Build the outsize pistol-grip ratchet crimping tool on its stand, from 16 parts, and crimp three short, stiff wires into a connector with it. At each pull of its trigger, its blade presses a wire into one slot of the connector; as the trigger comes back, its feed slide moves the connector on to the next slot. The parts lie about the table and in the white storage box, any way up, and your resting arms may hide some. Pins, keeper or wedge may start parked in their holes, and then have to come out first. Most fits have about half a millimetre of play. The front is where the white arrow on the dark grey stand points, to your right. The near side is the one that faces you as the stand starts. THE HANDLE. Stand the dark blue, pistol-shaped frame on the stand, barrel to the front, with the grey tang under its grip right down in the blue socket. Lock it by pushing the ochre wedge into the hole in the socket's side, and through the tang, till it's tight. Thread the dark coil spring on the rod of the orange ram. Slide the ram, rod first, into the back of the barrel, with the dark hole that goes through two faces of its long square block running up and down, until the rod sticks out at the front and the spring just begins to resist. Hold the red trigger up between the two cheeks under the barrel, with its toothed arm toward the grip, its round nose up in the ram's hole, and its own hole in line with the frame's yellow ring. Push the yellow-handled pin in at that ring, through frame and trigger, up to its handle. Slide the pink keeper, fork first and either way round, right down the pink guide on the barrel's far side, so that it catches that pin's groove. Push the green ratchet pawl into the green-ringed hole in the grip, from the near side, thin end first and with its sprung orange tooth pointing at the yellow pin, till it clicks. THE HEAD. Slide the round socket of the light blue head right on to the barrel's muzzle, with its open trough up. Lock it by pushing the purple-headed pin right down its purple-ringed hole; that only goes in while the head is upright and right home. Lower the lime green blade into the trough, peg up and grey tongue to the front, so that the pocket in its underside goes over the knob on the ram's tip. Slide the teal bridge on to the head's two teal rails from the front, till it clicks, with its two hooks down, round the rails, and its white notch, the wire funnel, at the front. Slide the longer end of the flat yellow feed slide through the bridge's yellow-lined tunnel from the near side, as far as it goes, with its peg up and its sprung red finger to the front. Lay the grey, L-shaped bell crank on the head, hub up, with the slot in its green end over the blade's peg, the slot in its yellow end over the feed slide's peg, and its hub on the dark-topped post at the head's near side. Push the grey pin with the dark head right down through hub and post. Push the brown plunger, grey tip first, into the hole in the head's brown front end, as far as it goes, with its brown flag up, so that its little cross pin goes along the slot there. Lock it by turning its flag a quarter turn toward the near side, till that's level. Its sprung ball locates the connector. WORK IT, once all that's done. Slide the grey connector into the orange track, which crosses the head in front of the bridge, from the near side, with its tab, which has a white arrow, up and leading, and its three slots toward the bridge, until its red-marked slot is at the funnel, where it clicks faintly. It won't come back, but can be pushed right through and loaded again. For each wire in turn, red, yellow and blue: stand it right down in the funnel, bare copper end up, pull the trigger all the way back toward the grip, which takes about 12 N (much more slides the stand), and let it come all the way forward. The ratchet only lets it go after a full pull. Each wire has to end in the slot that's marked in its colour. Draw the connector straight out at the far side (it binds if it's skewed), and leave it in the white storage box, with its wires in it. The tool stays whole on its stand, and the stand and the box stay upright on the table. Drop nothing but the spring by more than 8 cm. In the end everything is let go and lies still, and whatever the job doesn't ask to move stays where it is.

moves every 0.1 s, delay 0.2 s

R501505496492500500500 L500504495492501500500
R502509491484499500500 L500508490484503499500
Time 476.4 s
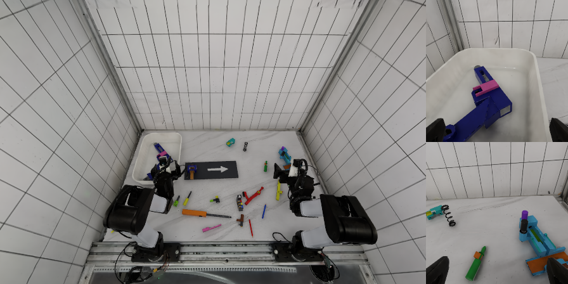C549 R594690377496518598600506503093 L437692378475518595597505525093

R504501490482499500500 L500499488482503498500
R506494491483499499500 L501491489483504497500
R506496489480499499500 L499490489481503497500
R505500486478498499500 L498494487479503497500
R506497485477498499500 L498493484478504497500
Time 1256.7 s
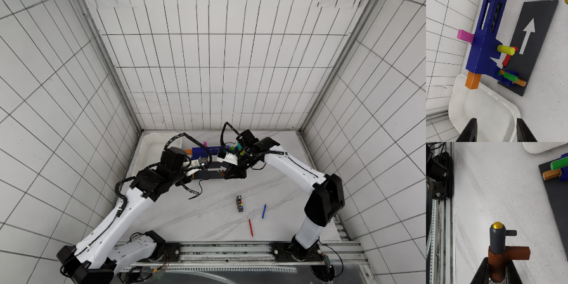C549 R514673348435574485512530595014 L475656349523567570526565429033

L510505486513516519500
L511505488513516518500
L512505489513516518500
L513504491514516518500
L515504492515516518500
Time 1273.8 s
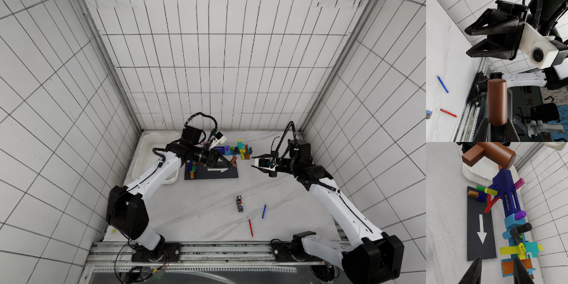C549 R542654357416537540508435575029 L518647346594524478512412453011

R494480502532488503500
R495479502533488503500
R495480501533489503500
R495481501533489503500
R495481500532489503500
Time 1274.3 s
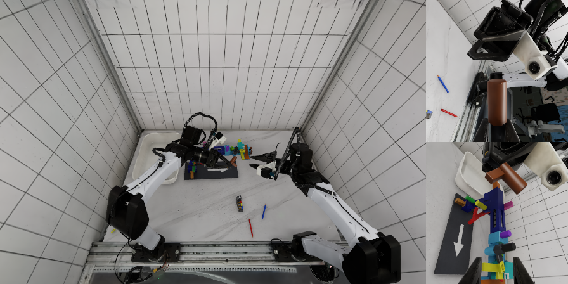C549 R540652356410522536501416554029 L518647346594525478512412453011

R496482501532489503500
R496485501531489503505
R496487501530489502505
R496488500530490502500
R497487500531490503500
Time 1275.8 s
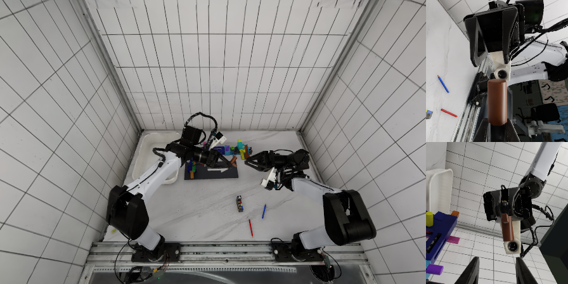C549 R534647353400494495507407464034 L518647346594525478512412453011

R491486500510499503500
R489488502508500503500
R489489504507500503500
R491490505505501503500
R494490507504502503500
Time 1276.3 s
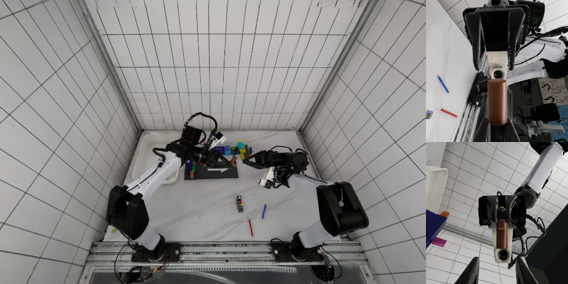C549 R531646351401495490509411455034 L518647346594525478512412453011

R496492507502503503500
R497492508502503503500
R497491508501503503500
R497491508501503503500
R498493507501503503500
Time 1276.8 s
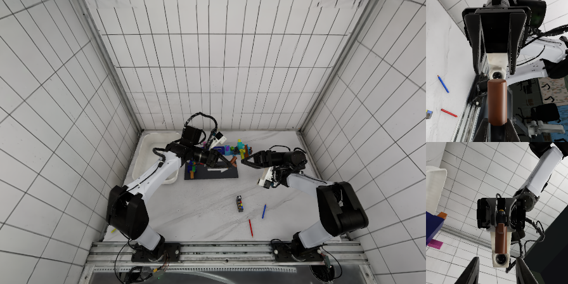C549 R531645351401495489510412453034 L518647346594525478512412453011

R498496507500503503500
R499498505499503502500
R499499504
R500500502
hold
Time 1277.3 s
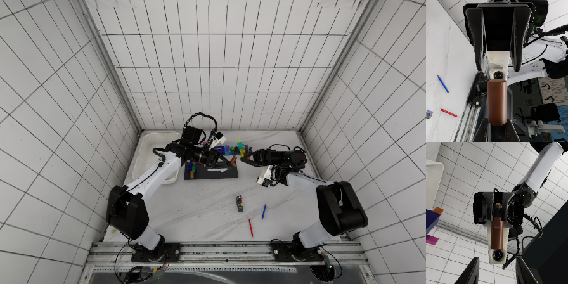C549 R530644353401492492511413453034 L518647346594525478512412453011

hold
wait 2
R492501500
R486502501499501500500
R483501501
R487498502500503500500
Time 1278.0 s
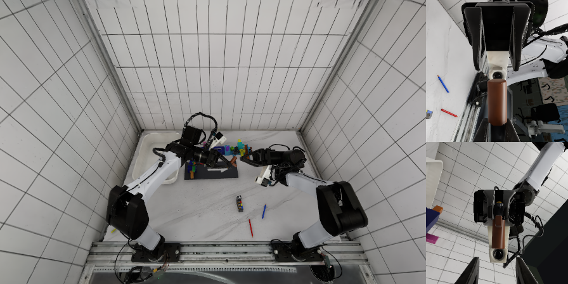C549 R528645353401492492511412454034 L518647346594525478512412453011

R491494501501503501500
R493492499502502501500
R493492497
R491491495503499501500
R490491493503498500500 L502499497
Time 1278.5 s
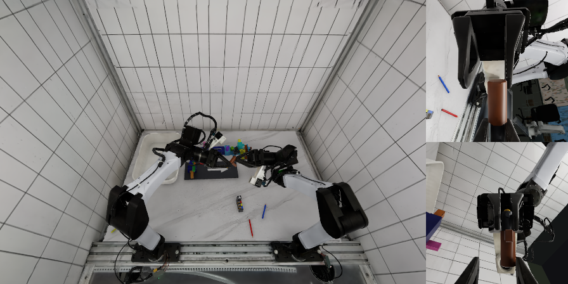C549 R523646355400492495509411456034 L518647347595525479512412453011

R489490491504497500500 L502499497
R495492493503498500500 L502499497
R500492496503500501500 L501500498
R501492497503500501500 L501499499
R501492496503500501500
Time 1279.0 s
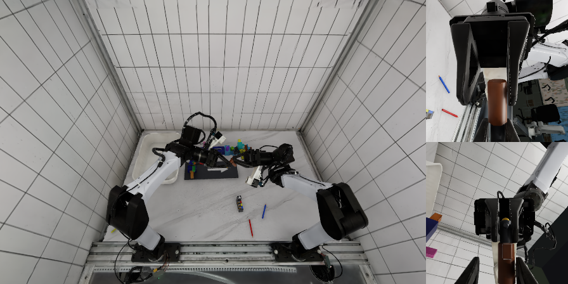C549 R520645353401492493510411456034 L518647346595525478512412453011

R501492496503499501500
R502492495503499501500
R501493496503499501500
R501494496503499501500
R501496497
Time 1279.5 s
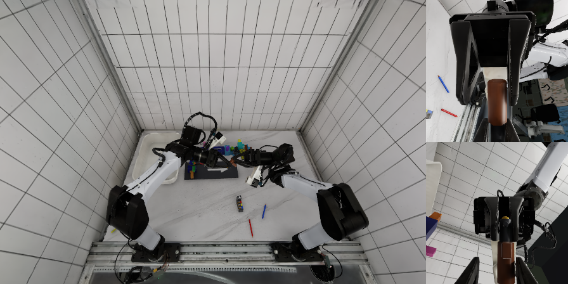C549 R520644353401492494510412454034 L518647346594525478512412454011

R501498498
hold
hold
hold
hold
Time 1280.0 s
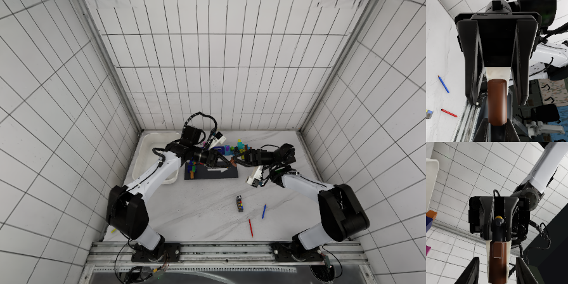C549 R520643352401491493511413453034 L518647346594525478512412454011

hold
R500501500500500500466
R500501501500500500466
R500500501500500500487
R500500501500500500486
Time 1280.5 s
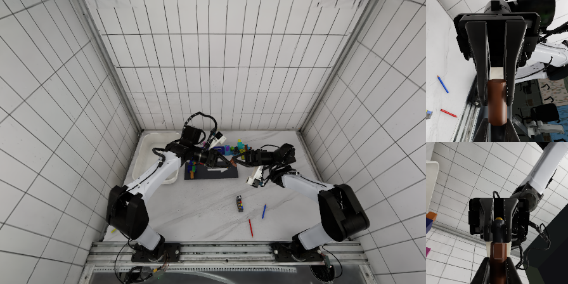C549 R520643352401491492511412453014 L518647346595524478512412453011

R500500501500500500486
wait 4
L500501501500500501516
L499500501500500501516
L499500501500500501513
R500503500
R500505501 L500498500
R500504501
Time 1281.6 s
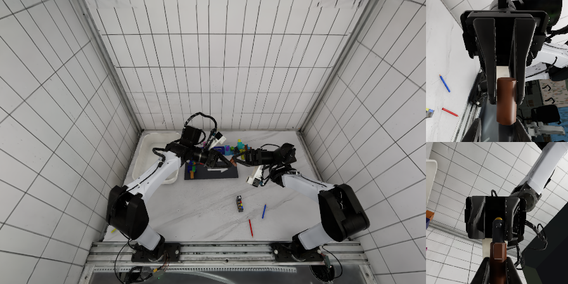C549 R520642352401491492512413452014 L518647346594526479513412454026

R500505501 L492499498
R500504500 L485498497499502500500
R500504500 L481497496498503500500
R500504500 L483496497498503499500
R500504500 L486497497498502498500
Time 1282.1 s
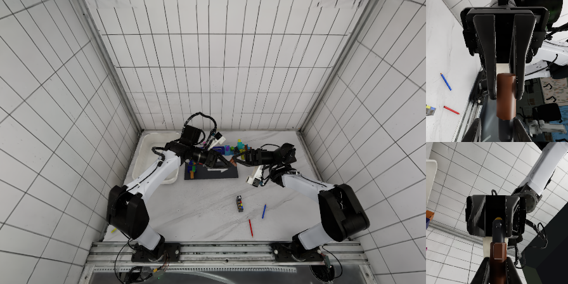C549 R520642352401491492512413452014 L516647346594527478514413452026

R500504500 L489497497497502498500
R500504501 L489495500498501498500
R500503501 L490493502499501497500
R500502501 L490494502499500497500
L490494502498500497500
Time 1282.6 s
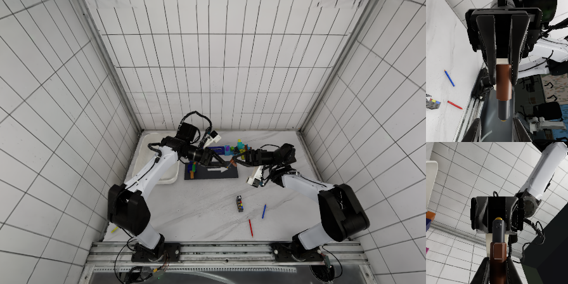C549 R520643352401491492511413453014 L511646347594528478515414452026

L491494502498500497500
L494494501498501497500
L496495499498501497500
L498496498498501497500
L498496498498501497500
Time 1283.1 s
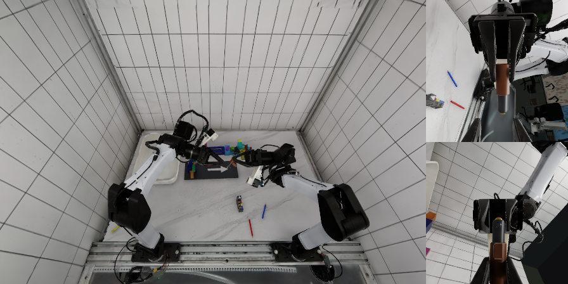C549 R520643352401491492511412453014 L510645348594528479515414452026

L497496498498501497500
L497496498498501497500
L498497498498501498500
L499498499
hold
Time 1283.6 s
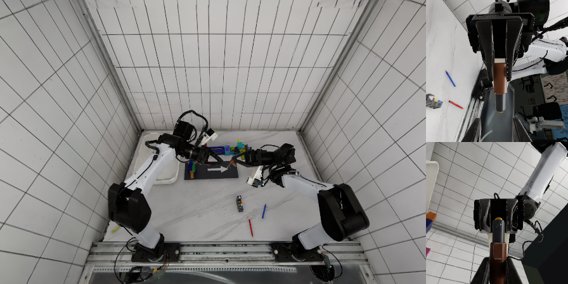C549 R520643352401491492511412453014 L509645348594526478513413452026

hold
hold
hold
hold
hold
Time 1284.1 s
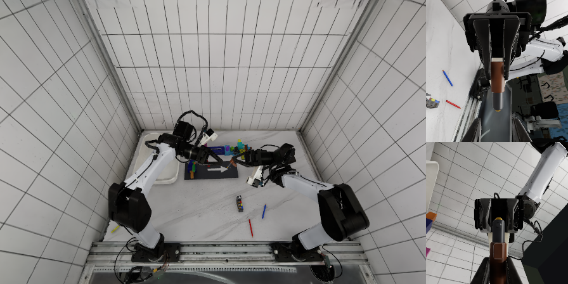C549 R520643352401491492511412453014 L509644348594525477512412453026

hold
R514505501494503498490
R528510502488505496490
R527508501488504496490
R526505498486504495490
R522507495483504494490
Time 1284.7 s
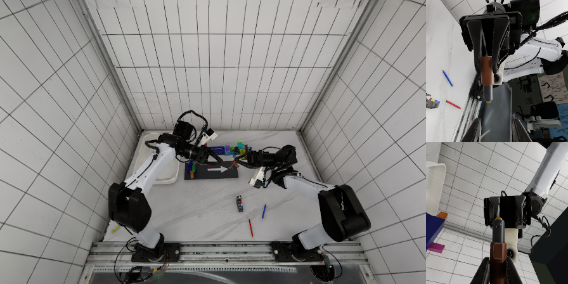C549 R527648355400495499505407463014 L509644348594525477512412453026

R526513496478506493490
R530516499477507492490
R529517500476507492490
R527518499477507492490
R524513500478507493490
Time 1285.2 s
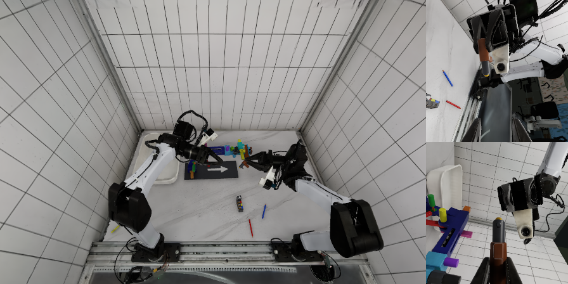C549 R537652356401503510495401486014 L509644348594525477512412453026

R522507501479507493490
R520505502479507495490
R519504502478507496490
R517506501477507496490
R516505502476507497490
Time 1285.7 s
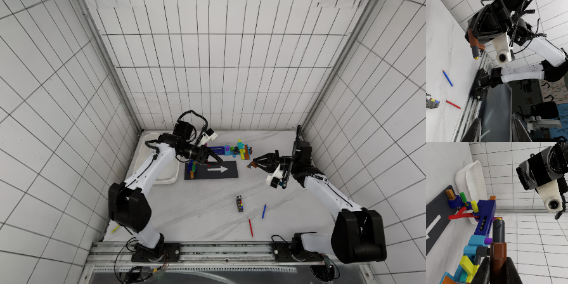C549 R547658359403517520487403519014 L509644348594525477512412453026

R516507504475507497490
R516509505475508497490
R517509507475509496490
R518509508476509495490
R519510510477509493490
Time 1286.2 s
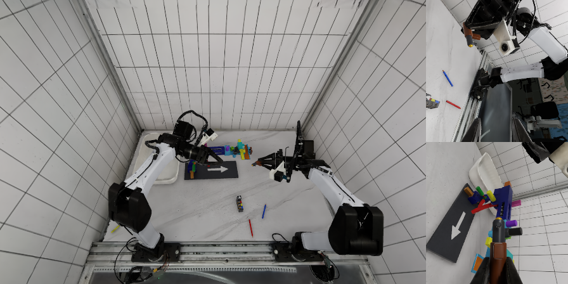C549 R553663363407529524486414549014 L509644348594525477512412453026

R520512512477509492490
R521515514477509490490
R523516516477509488490
R522517520478508487490
R522516522479507487490
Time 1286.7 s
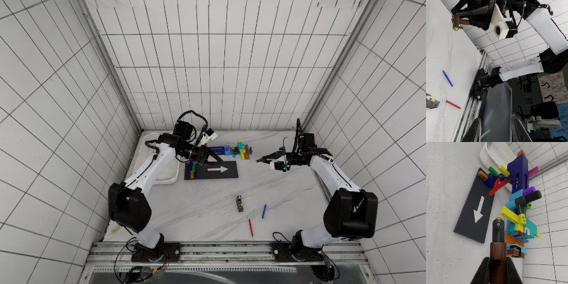C549 R561669370415546525484431571014 L509644348594525477512412453026

R517515520478508489490
R514513516475510492490
R511511514473512493490
R510510516472513494490
R507508518475512495490
